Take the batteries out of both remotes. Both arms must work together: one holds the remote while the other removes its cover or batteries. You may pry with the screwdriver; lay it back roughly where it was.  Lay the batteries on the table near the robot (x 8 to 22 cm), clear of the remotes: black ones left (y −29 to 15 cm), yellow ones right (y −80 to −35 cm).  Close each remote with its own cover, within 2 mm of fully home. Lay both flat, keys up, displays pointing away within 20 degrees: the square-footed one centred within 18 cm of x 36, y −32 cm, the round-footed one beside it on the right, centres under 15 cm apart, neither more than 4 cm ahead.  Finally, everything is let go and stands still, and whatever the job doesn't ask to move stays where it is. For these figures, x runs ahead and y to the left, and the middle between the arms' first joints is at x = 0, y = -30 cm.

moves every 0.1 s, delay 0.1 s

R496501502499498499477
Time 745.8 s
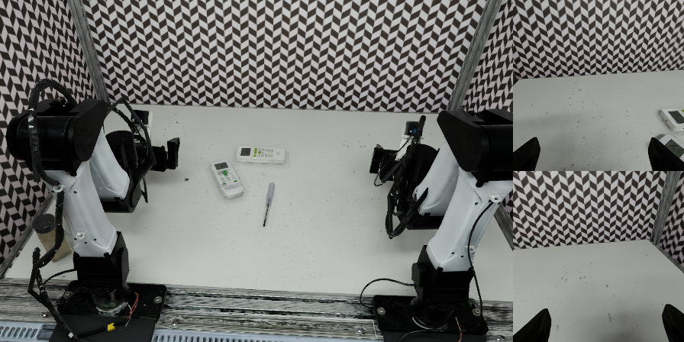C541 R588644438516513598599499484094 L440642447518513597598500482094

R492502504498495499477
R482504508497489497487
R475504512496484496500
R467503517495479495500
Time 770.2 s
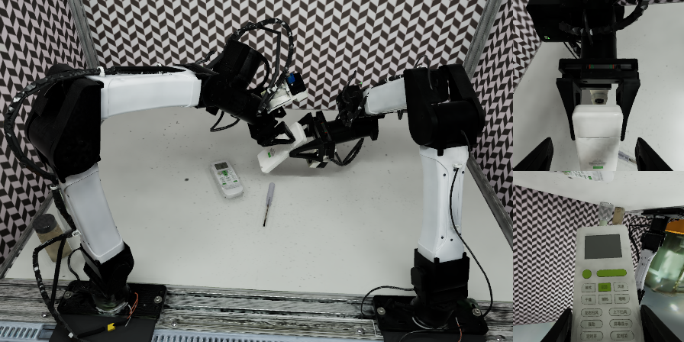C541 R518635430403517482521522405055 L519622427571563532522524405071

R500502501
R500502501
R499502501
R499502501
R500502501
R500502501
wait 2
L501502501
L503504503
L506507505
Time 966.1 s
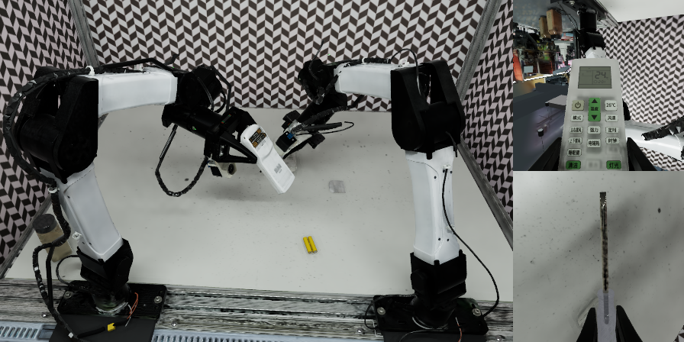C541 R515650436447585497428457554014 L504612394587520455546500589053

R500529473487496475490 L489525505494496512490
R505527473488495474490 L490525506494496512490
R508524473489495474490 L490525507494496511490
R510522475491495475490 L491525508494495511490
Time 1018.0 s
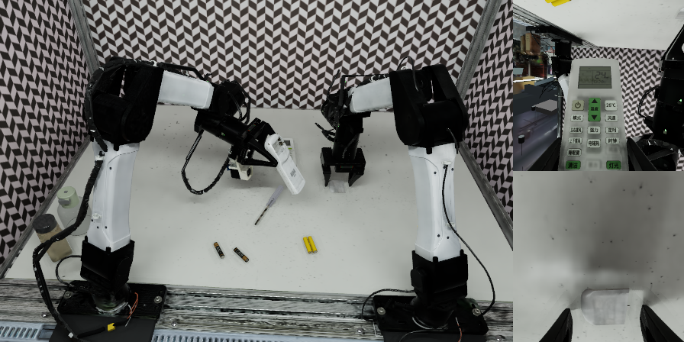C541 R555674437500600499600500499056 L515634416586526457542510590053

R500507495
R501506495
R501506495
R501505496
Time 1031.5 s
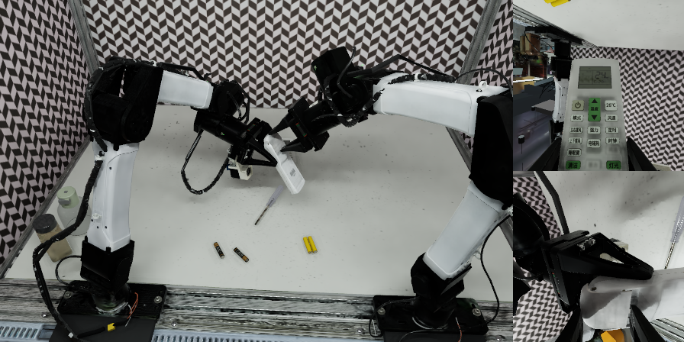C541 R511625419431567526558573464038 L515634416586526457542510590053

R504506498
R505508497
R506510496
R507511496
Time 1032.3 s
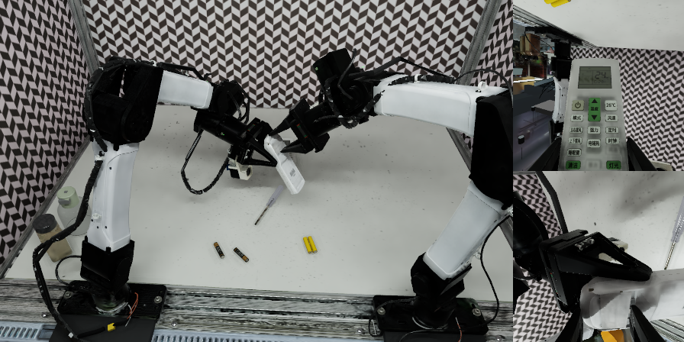C541 R511625419430566525557574465038 L515634416586526457542510590053

R507510496499501497500
R507510496499501497500
R507510496499501497500
R505509497499501497500
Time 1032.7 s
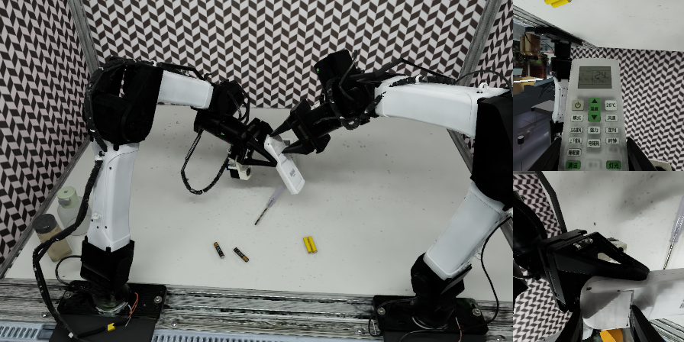C541 R512626418429566525557574466038 L515634416586527457542510590053

R504508497498501497500
R504508498498501497500
R503507498498501497500 L500498500
R503507498498501497500 L500498500
R503507498498501497500 L500498500
R504507498498501497500
R504507499498501497500
R504506499498501498500
R503505499
R503505499
R502505499
R502505499
R502505499
R502505499
R502505499
R502505499
R502505499
R502505499
R502505499
R502504499
R501503499
R501502500500500500500
R500500500
R500500500
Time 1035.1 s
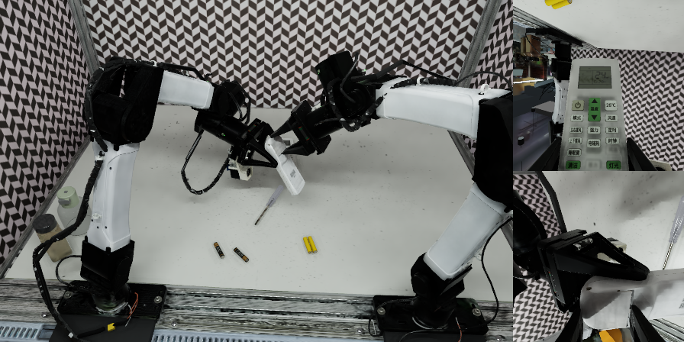C541 R512626418429566526557575466038 L515634416586527457542510590053

R499499500
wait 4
R500499501500500500514
R500499501500500500514
R500500500500500500510
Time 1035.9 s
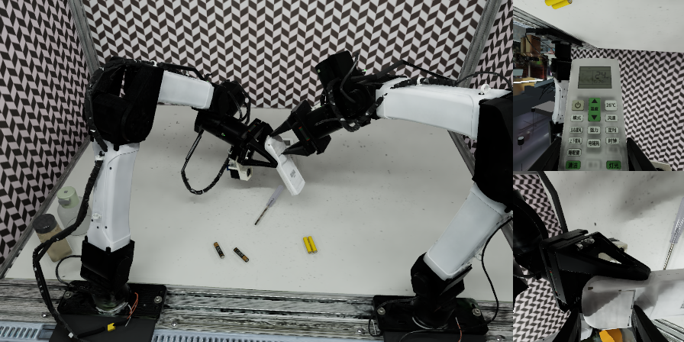C541 R513626418430567525558574465047 L515634416586527457542510590053

R496495502502499503500
R496495503502499503500
R497495502502499503500
R498494501502499503500
R499493500
R504490498
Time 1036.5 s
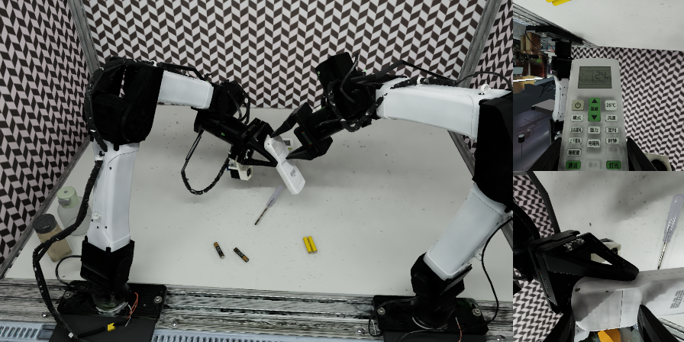C541 R513627417431568525559573465052 L515634416586526457542510590053

R508487497
R512485495
R515483494 L500502501
R514484495 L499503502502500503490
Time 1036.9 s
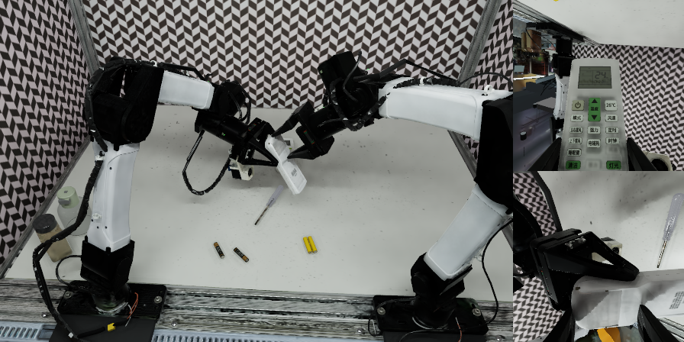C541 R514626417430567524559573466052 L515633415586524455543510590053

R514484496 L497504504502499503490
R511485498 L496505505501498503490
R510486498 L496508504501498504490
R506486500 L496508504501498504490
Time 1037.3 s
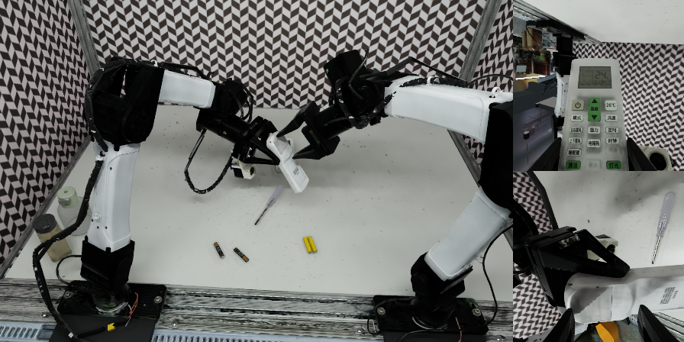C541 R518627415432570522560571463052 L515632416587523456543509590053

R496476505507499506500 L500509498501500504490
R492471509510499508500 L502509495501501504490
R491470510511499508500 L502508496501501504490
R491470511511499508500 L501508497501501504490
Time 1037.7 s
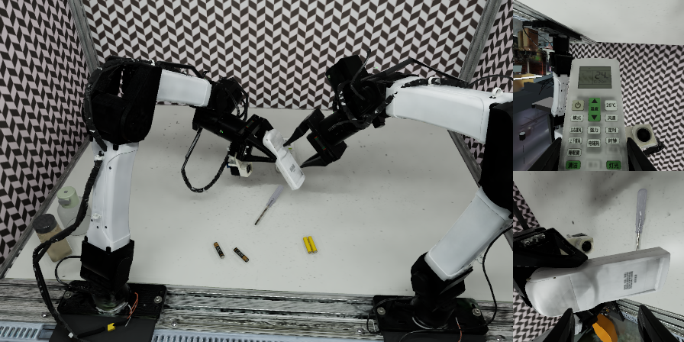C541 R520629413435573520562566458052 L514632418587524458542509591053

R491473511510499508500 L501506496
R491478510508499507500 L501505497
R493484509506499505500 L501503499
R496490506504499503500
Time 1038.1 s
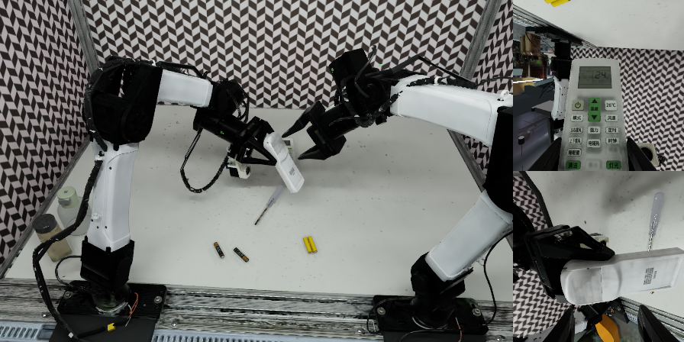C541 R519624414431569524559572463052 L514633417586527457542510590053

R498495503
hold
hold
hold
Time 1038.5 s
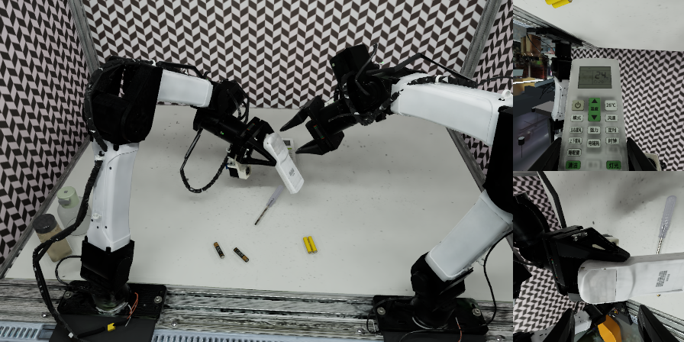C541 R518622416430566526558574466052 L514634416586527457542510590053

hold
hold
hold
hold
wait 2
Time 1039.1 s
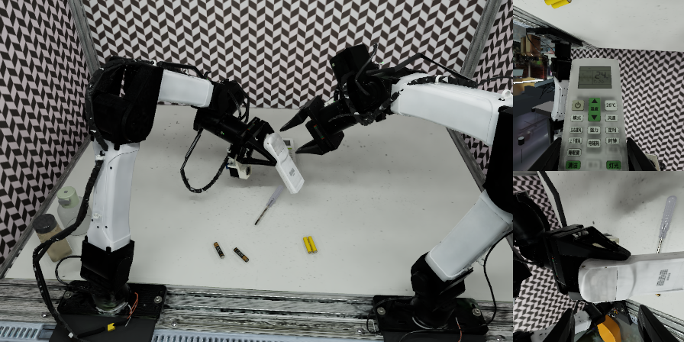C541 R518622416430566526558574466052 L514634417586527457542510590053

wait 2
R504501500499501500500
R507501502499502500500
R510501503499503500500 L500499500502500500490
R511501502499503500500 L500500500504501501490
R515500502499505500500 L500501502510503504490
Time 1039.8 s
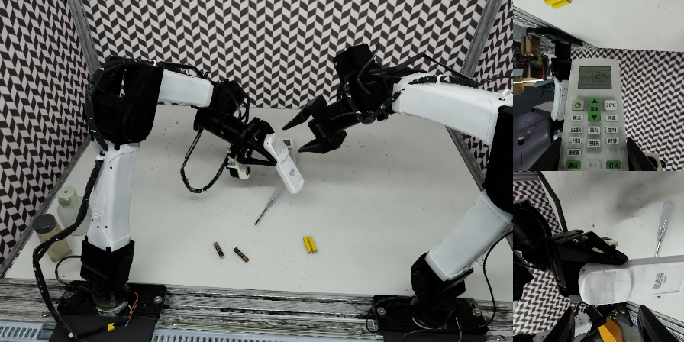C541 R520622417430566528557574465052 L514634417586527457542510590053

R520501503499506500500 L500501503516504507490
R524502504498507499500 L500504503520506509490
R527506503497508499500 L498508501521506511490
R528509502496508499500 L497510501522506512490
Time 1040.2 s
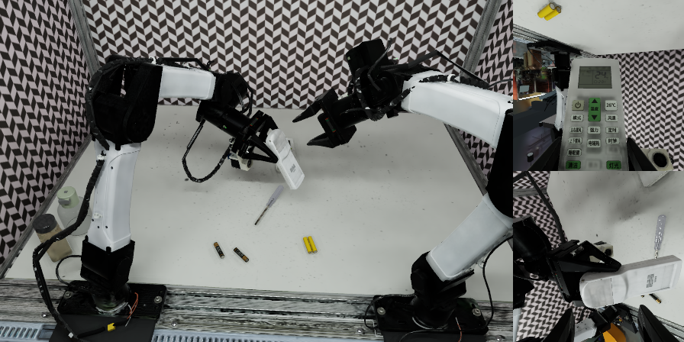C541 R526619421432565534553576463052 L515632418583537458546497589053

R528509502496508499500 L496511502522506513490
R529509502496508499500 L496509504524507513490
R529509503496508499500 L496506506525507512490
R529510502496508499500 L497506507526507512490
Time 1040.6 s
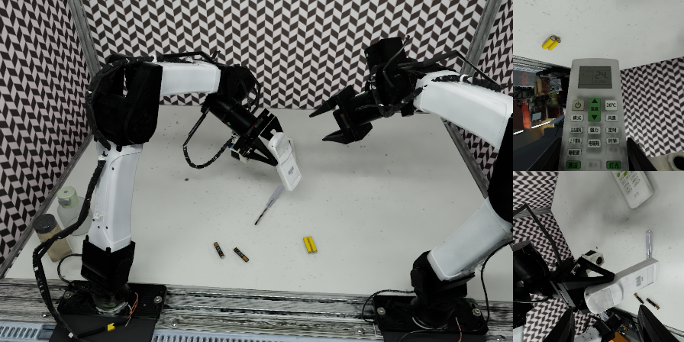C541 R535618424436565541549576457052 L516635419576553462553485584053

R529510502496508499500 L497506508526507512490
R528510502496508499500 L497504509527508512490
R528509502496508500500 L498501512528508512490
R528509502496508500500 L499501514528508511490
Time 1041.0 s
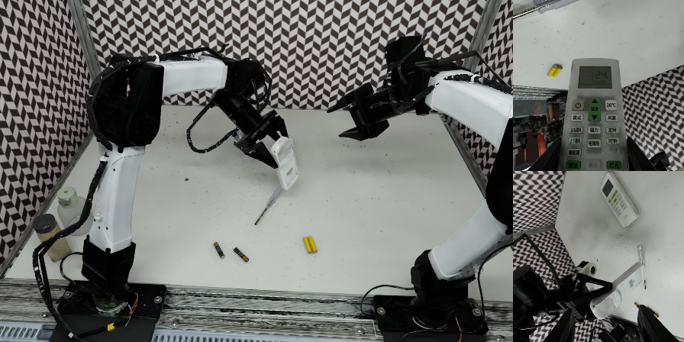C541 R545618428441565547545576452052 L516638420566568469562474574053

R527509502496508500500 L499501515528508511490
R527508503496508500500 L500502516528507511490
R526507503497508500500 L501502518529507511490
R527506504497508501500 L503501521529507511490
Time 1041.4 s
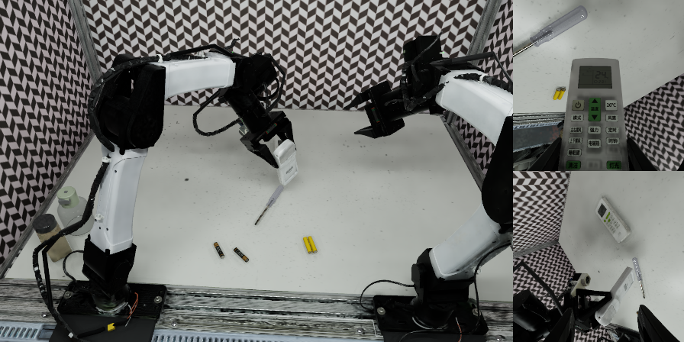C541 R554618430446566553540575447052 L517640422556580479571466561053

R526505505497508501500 L506499525530508510490
R525505505497508501500 L508498529531508510490
R524505506497507501500 L509502531530507510490
R523504507498507501500 L510507532530507511490
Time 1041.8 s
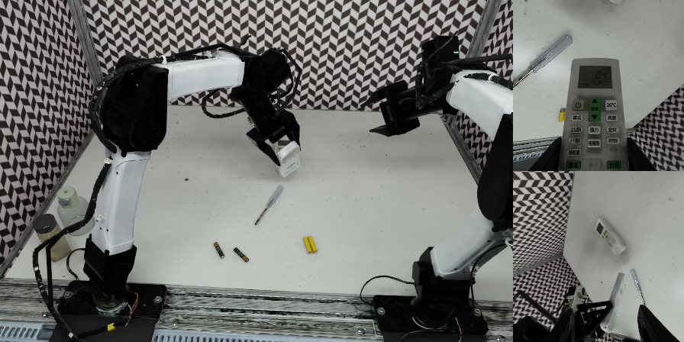C541 R563618433451565558534575444052 L520640425546588494580461546053

R522504508498507500500 L511509533529506512490
R517504506498505500500 L513507535530506512490
R513503506498504500500 L515504537531506511490
R511503505498503500500 L516503539531506511490
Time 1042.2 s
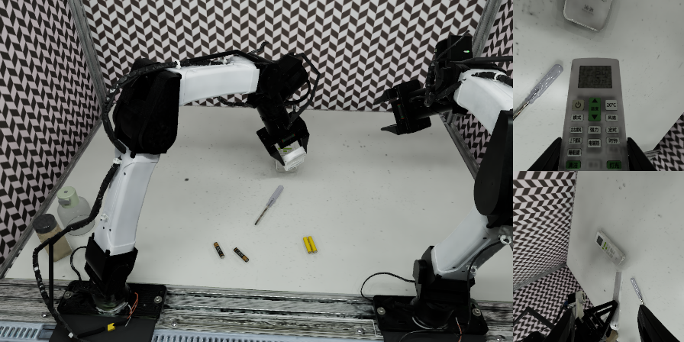C541 R570618435456566561530575441052 L524645429536593509588463530053

R510504505498503501500 L516502541531505511490
R507505503497502501500 L518501543531505512490
R503505502 L518501543532504512490
R501504501 L520500544532504512490
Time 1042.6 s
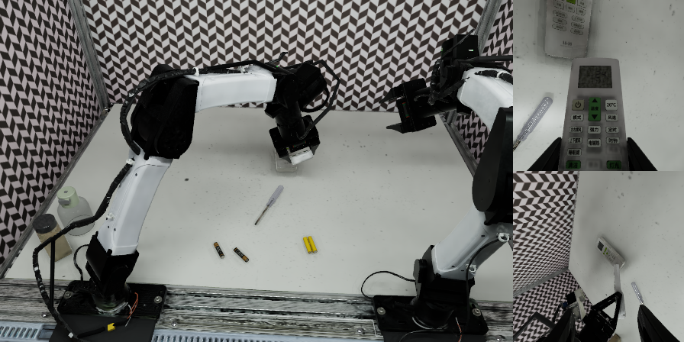C541 R573618436458566562528575440052 L529649436527593526594469514053

R500504501 L520499544532504512490
R500505500 L522498546532503512490
R500505500 L522496548533502513490
R500504500 L522496548533501513490
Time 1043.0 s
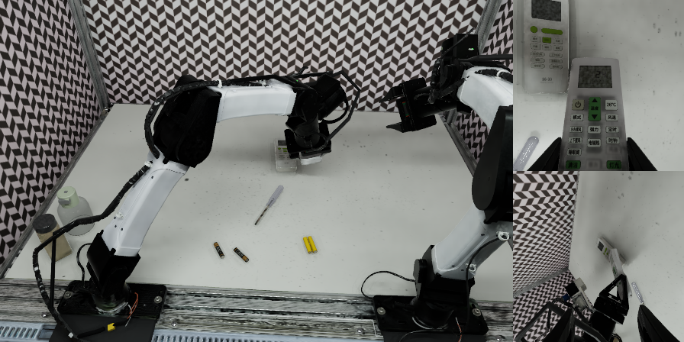C541 R573618436457566562528575440052 L536654444518588544598479501053

R500503500 L523495548533500514490
L520496545531499513490
L519496543530499512490
L510501534524498510490
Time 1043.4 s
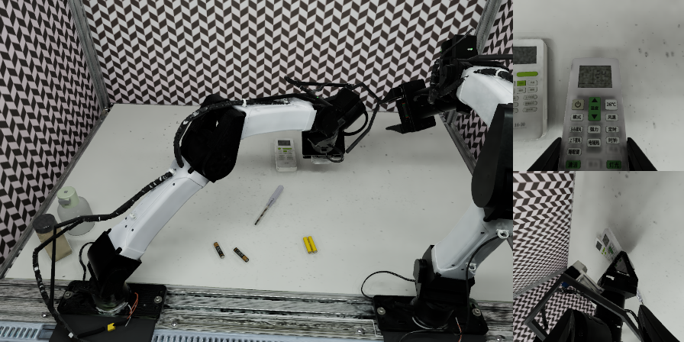C541 R573619436457567561528574439052 L545659454511578561599493492053

L505503528520497506490
L500506521516496503490
L500505518514496500490
L498505515512496500490
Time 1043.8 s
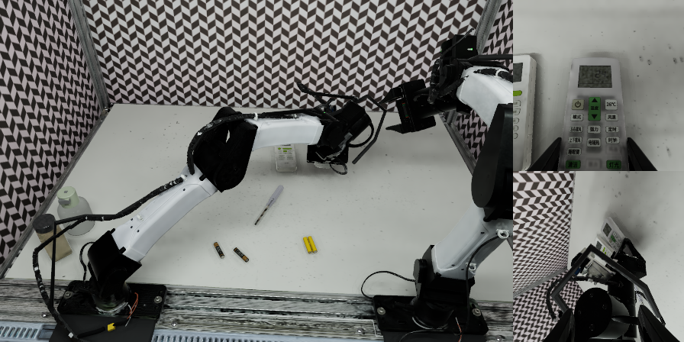C541 R573619436457567561528574439052 L547665458507572569599500490053

L497508512510496500490
L497507512510495500490
L497507511510495501490
L496506511509495501490
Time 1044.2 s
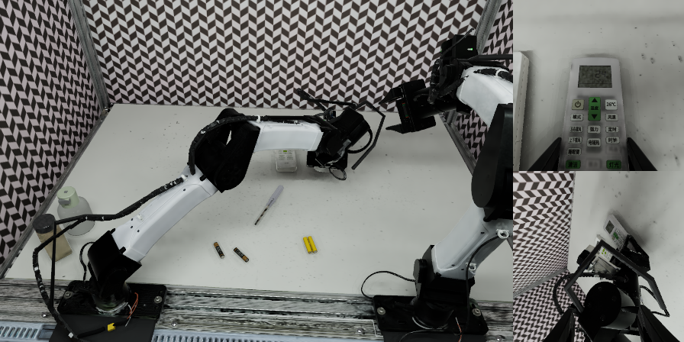C541 R573619436457567561528574439052 L547669459507571570599500490053

L495505510509496501490
L495505509508496501490
L495505508508496501490
L494506507506496502490
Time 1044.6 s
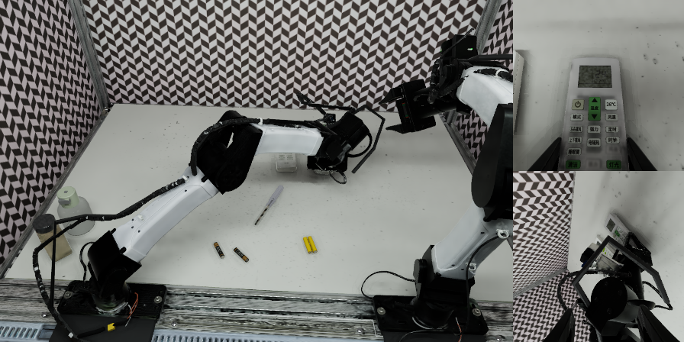C541 R573619436457567561528574439052 L548671460507569572600499490053

L494507507506496502490
L494506506506496502490
L494506506506497502490
L493506506505497502490
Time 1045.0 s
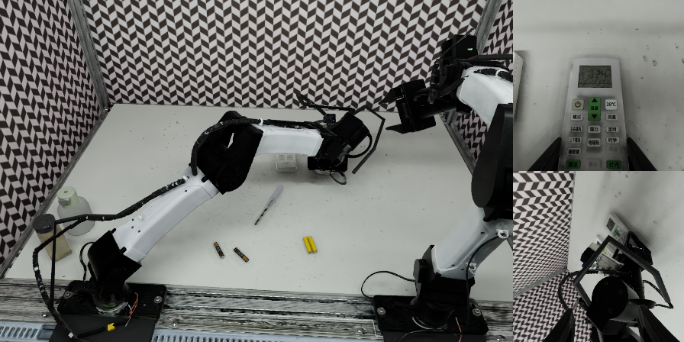C541 R573619436457567561528574439052 L548672460508568573600499491053

L493506505505497503490
L492506505504497503490
L493505504504497503490
L494504503503497503490
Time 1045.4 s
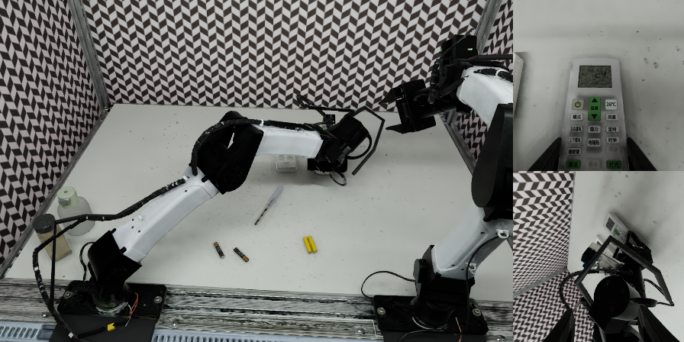C541 R573619436457567561528574439052 L548672461507566574600499491053

L495503502502498502490
L497503501
L498503500
L498502500
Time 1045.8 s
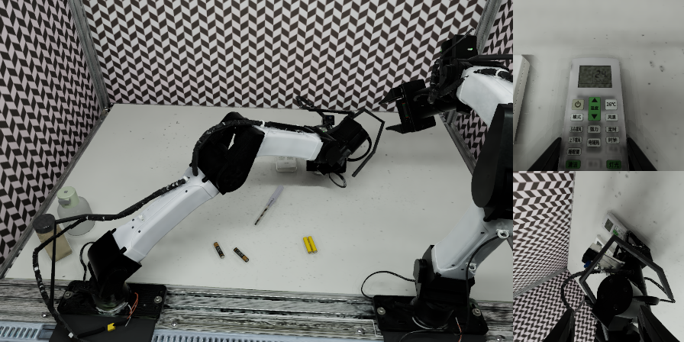C541 R573619436457567561528574439052 L547672462505564576600501493053

L498503499
L498502499
L498503499
L499502499
L499502499
